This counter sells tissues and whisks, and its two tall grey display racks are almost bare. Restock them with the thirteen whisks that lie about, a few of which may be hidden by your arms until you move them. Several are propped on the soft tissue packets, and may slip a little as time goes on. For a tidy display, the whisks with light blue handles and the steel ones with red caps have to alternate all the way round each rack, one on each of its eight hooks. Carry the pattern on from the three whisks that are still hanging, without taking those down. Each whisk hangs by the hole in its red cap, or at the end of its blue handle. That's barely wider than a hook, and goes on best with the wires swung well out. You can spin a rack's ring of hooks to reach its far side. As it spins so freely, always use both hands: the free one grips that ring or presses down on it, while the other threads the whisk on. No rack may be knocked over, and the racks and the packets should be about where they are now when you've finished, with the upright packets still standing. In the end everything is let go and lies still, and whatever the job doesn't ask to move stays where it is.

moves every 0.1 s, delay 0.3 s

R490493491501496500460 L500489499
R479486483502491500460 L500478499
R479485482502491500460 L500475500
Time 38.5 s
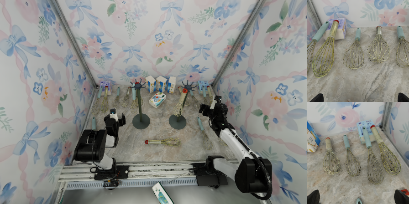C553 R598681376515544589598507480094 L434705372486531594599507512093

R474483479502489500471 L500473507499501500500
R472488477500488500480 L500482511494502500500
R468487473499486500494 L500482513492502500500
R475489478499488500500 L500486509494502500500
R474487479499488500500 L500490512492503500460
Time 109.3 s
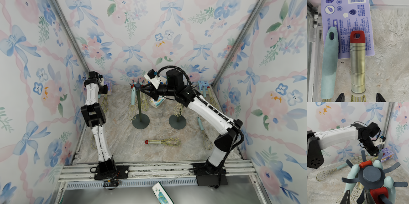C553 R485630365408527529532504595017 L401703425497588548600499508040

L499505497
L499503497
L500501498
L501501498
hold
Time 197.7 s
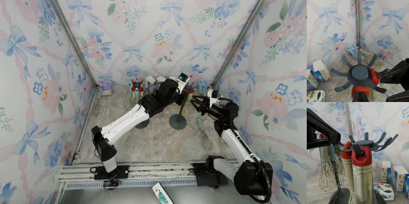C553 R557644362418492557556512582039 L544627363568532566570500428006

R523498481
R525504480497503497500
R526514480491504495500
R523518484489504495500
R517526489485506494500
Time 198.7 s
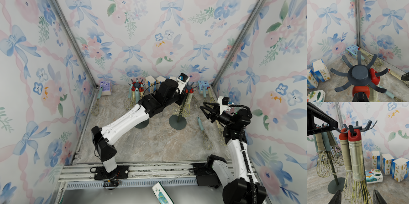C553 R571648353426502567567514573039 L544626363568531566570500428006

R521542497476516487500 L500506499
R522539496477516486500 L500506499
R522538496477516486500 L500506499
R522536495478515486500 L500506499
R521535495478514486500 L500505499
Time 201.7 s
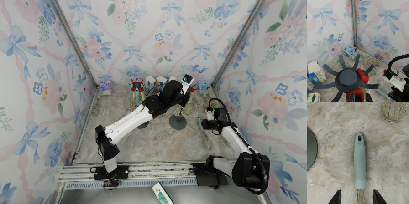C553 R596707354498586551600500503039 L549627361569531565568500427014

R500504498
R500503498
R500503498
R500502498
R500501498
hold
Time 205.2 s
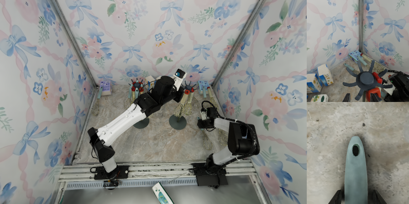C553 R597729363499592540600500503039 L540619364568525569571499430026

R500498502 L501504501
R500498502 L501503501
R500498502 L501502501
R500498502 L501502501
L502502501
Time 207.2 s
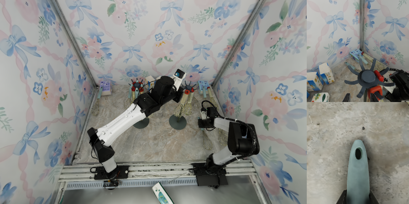C553 R597729364499591541600500503024 L539620364567527569572500431026

R500464497 L504509504
R500464493 L503507503499500501500
R499462490 L503506503
R498456490500499500490 L504507504499500501500
R497455489501498501490 L504508504
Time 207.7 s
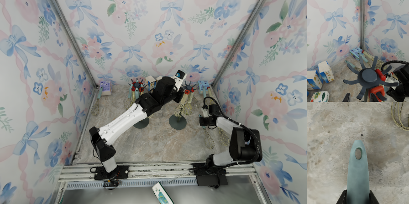C553 R597721364499590543600500503024 L540623365566529569572500431026

R496457486501497501490 L504507504499500501500
R493457487503495502490 L503504503
R490457487505493503490 L502501502
R488460488507492503490 L501498500
R486459489509491504490 L500496499
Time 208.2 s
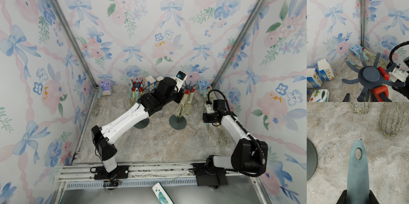C553 R597704363499589545600499503024 L541626367565531569572500431026

R485457490512489505490 L500495499
R486461493511490505490 L500496499
R484459494513489505490 L500496499
R484458494514488505490 L500496499
R486463495513490505490 L500496499
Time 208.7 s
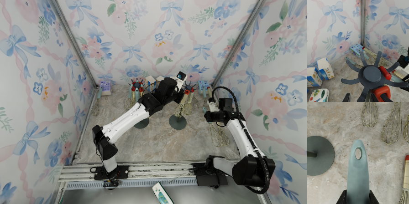C553 R593688359493584554599501512024 L542628367565532569573501431026

R486459495515489505490 L501496497501501499488
R485456495516489505490 L503496494501502499488
R486460496514490505490 L503496493501502499493
R485456496516489505490 L504495490
R484455495516488505490 L506496488501503499500
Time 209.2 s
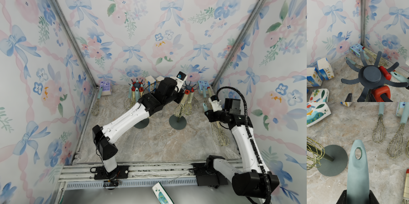C553 R588672356480573565597504526024 L542628367565532569573500431018

R486460495515489504490 L505496488
R485456494516488505490 L504496490
R484454494517488505490 L503496492
R485458495515489504490 L502496492
R482456495517488504490 L502496492
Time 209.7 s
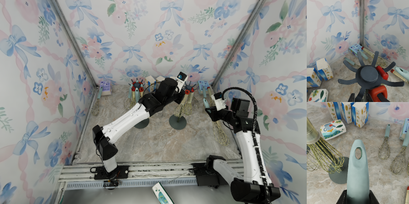C553 R583659354469561573593503536024 L542628366566532568572500431014

R480454496518488505490 L502496492
R483459497517489504490 L502496493
R480460500517490504490 L500496495
R479464502515491503490 L498496497
R478467504514492503490 L497497499
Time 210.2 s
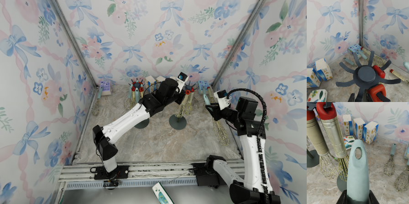C553 R578645351456546577587502548024 L543628365566532568571500430014

R482469504513494503490 L498498499
R487477506511497503490 L499499500500500500486
R490483507508499502490 L500501501500500500486
R492488508507501502490 L500501501499500501495
R494492508505502501490 L500501501499500501495
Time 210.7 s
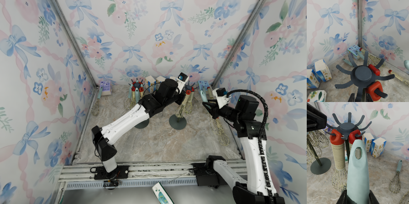C553 R571638351447537577582499557024 L543627364567531568571500430014

R495495509504502501490 L500501501499500501495
R495498510504502501490
R497498509503502501490
R499498507503502501490 L501502500
R502495506504502501490 L502503500
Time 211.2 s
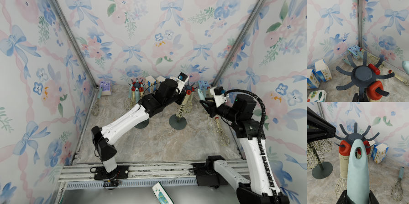C553 R566635352445533577581497559024 L543626364567531568571500430006

R502495505504502501490 L502503501
R501496505503501501490 L501503501
R501497506503501501490 L501503501
R500497504 L501503501
R500497503 L501503501
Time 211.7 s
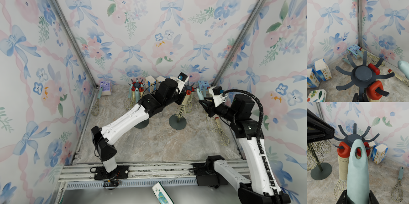C553 R565636353446532578581496558024 L543626364567532567571500430006

R500498501 L501503502
L501503501
L501503501
L502503501
L502503501
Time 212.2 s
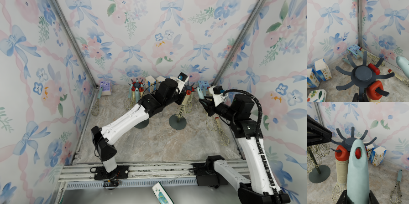C553 R565635354446530579582495557024 L543626364567532567571500430006

L501503501
L501503501
L501503501
R498503497499499500490 L501501501
R495504495499498500490 L501500501
R495504495
R497502496
R499502498499499500490
R499503500
R497505502498499500490
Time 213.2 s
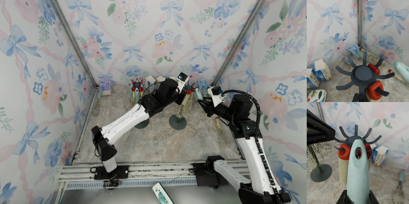C553 R564636354445530578581496559024 L543626364567532567571500430006

R496507503497498500490
R496506503497498500490
R497507503497499500490
R496507503497498500490
R496506502497498500490
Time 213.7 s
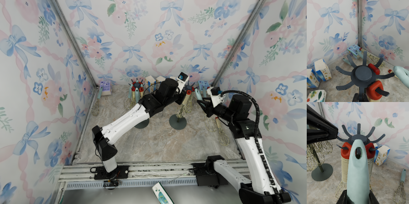C553 R563637354444531577580497560024 L543626364567532567571500430006

R497505501
R498502499
R498500498
R498500498
R499500498
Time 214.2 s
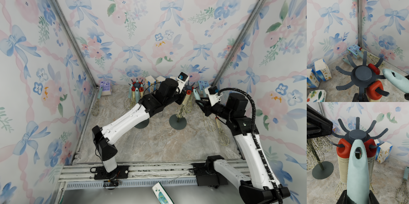C553 R562640356444534575580499560024 L543626364567532567571500430006

R499500498
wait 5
R498501501505502502490
R496503503509505505490
R494505506514507508490
R493501508518507510490
R492501510520505512490
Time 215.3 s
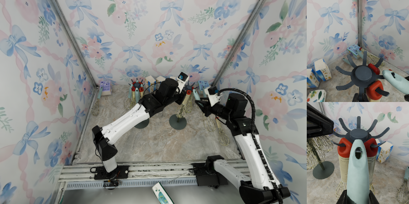C553 R562641356444534576580499560024 L543626364567532567571500430006

R492501511520503513490
R491500511519501513490
R492498510519501513490
R494495507514500510516
R496493504509500506516
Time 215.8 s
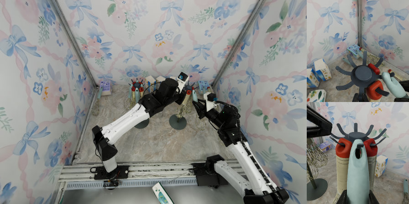C553 R560644358447509584584498553024 L543626364567532567571500430006

R498493501505500503514
R500493501504501502500
R501496501503501502500
R502498501
R510500489 L500500501
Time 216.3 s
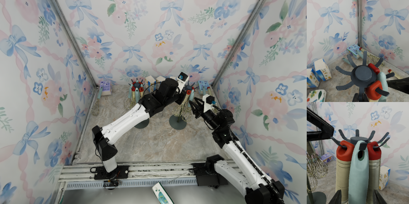C553 R557645360446496584584499554039 L543626364567532567571500430006

R518502476 L499500502
R518501475
R524508478494503499500
R528521484487504498500 L499500502
R531531488482505497500 L499500502501500499496
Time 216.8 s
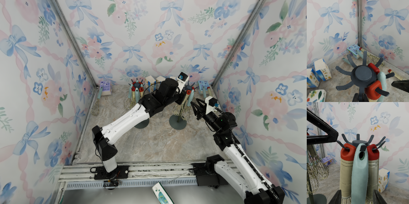C553 R559644357446491584584498554039 L543626364567532567571500430006

R532533491479506497500 L499500502
R530535494477505497500 L499500502
R523528496480503497500
R524528496480504497500 L499500502501500500514
R525531497479504496500 L499500501500499500509
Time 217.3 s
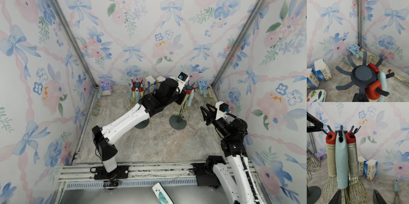C553 R573647350455499589589501545039 L543626364567532567571500429006

R524527498482504496500 L499500501500499500506
R526528497481505496500 L499498500
R527529496480505496500 L499498500
R524523496483504496500 L500498500
R525524495483505496500 L500497500
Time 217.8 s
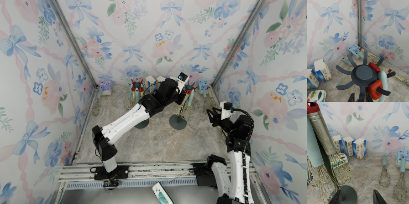C553 R585656351465521591594507534039 L543627365567532567571500429014

R526526495482505496500 L500497500
R524521495484505496500 L500497499
R528523495483506496500 L500497499
R531525494481507495500 L500497499
R529521494483507495500 L500497500
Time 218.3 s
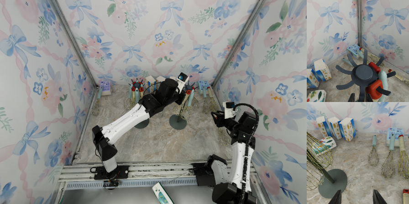C553 R596665352473540588596509525039 L543627365567532567571500429014

R531523495482507495500 L500498499
R533525494481508495500 L500497500
R529520493484507495500 L500497500
R532521493483508495500 L500497499
R534522493481509494500 L500498500
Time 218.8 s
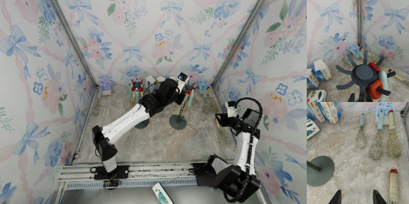C553 R607674353482559579598510514039 L543627365567532567571500429014

R531519494483508495500
R531523493483508495500 L499500501
R531527492483508495500 L498501503
R532528493483508496500 L497502504500499501500
R526532495486506497500 L497503506
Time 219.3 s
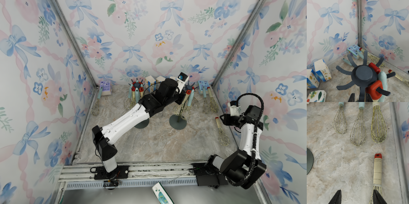C553 R620684354494575565600506501039 L543627365567531567571500429014

R521530497491504496500 L496503507
R516527498494503496500 L496503508500498501500
R511527496495502498500 L497502507
R509523496496502499500 L497503507
R507519497497501499500 L497504508499498501505
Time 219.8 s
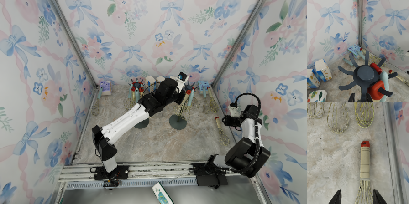C553 R628695354501585553600503494039 L543627365567531568571500430014

R505517497 L498505509499498501505
R504516496 L498506508
R503516495497500501500 L499508508
R502515495497500501500 L500511508
R502514495497500501500 L500511509
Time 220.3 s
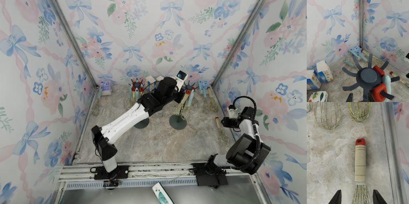C553 R631703355505586552600500492039 L542625366566530568572500430018

R501514495497500501500 L501510508
R501512494497500501500 L501511507
R501510494497500501500 L502512506
R500508493497500501500 L502512506498499502500
R500507493496500501500 L502512506498499502500
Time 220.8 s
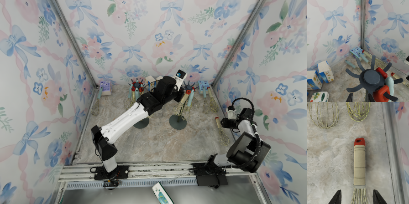C553 R631706356505585552600499492039 L541624367566529569572500431018

R500507493496500502500 L502511505
R499507493496500502500 L501510503
R499506493496500502500 L501510503
R499504494497500501500 L501510502
R499502495 L501510501499500503500
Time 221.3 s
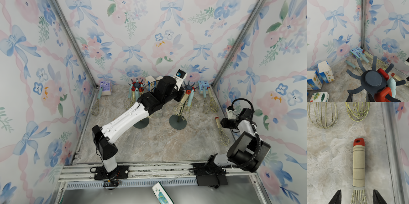C553 R631707356505585552600499492039 L541625368566529569573499431018

R499501497 L500510501499500503500
L500509500498500503500
L500509500498500503500
L500509500498500503500
L500509500498500503500
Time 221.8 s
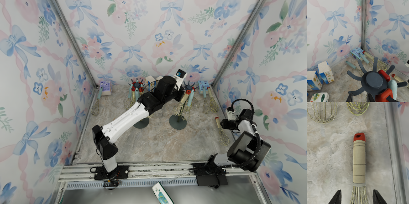C553 R631708354504587549600500492039 L542625368566529570573499432018

L500509500498500503500
L500509500498500503500
L500509500
L500509500
L500508500
L500508500
L500508500
L500507500
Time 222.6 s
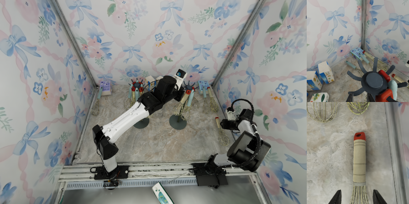C553 R631708354504587549600500492039 L542625369566529570573499432018

L500507500
L500507500
L500506500
L500506500
L500506500
L500506500
L500506500
L500506500
L500506500
R502506506499500500500 L497499497500500500500
R503513511498501501500 L493491495501500499500
R504520516497501501500 L491487493502500498500
R504523519496501501500 L489482491503500497500
R504521522 L490482492503505497508
R506518523499501499500 L492482495504509497508
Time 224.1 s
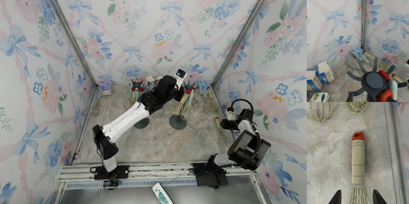C553 R632711355504588547600500491039 L542625369566529570573499432018

R508514523 L495482496504516497500
R508512521500502498500 L497482495505522497500
R506507517 L501472493507520493500
R504506515 L506447491513523486500
R503506513 L509432488516526481500
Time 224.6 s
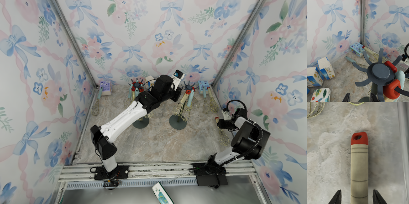C553 R632720359503591542600501491039 L539628369567534567571500429026

R503505511 L509428489517522480500
R502503509 L508425491518515480500
R501501507 L508422488519510480500
R500500507 L507419489520508480500
R500501506 L506419491520506480500
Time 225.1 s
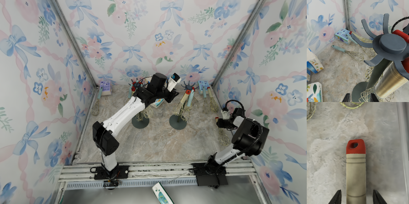C553 R633724362505591542599500490039 L537641371576547545553495416026

R500501506 L505419492520505481500
R500500506 L504423494519503482500
R501500505 L503434496517503483500
R501502503 L502448498515507486500
R501506502 L503463502512512489500
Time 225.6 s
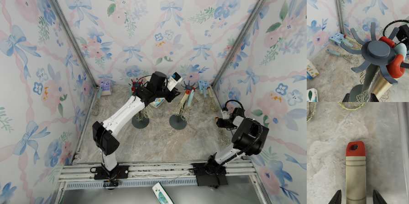C553 R633724363505590542599500490039 L538638369580544541548494412026

R500507502 L504476506509513492500
R500509502 L504487509507512494500
R499509502 L508499510505512497500
R499508501 L510507511503510499500
R499506500 L509508512502507499500
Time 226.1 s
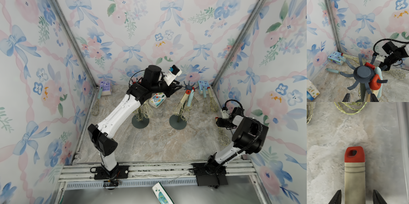C553 R634725364505590543599500490039 L537620366589527536538501407026

R499505498 L507508510501503499500
R498504497 L506507510
R498504497 L505506511
R498504496 L505506512
R497504496 L505506512
